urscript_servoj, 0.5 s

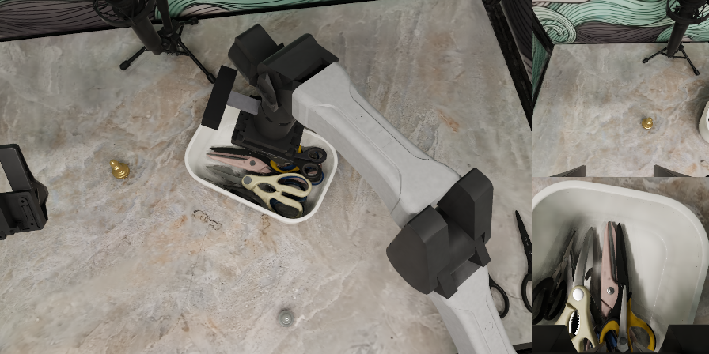R joints 30 142 137 -77 -10 -37, 412 -63 58, 3 22 -98, 92 -38 -5, 29. L joints -1 72 70 -40 -1 0, 336 302 215, 74 1 -67, 0 -100 -1, 74. Camera 139 6 735, 33 -5 -94, -14 -99 0
servoj([0.5217, 2.4812, 2.3840, -1.3354, -0.1744, -0.6396]) # right
rq_move(155) # right
servoj([-0.0100, 1.2536, 1.2252, -0.7047, -0.0144, 0.0000]) # left
rq_move(0) # left

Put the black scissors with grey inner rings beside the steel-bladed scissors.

servoj([0.5100, 2.4844, 2.3528, -1.3197, -0.1746, -0.6327]) # right
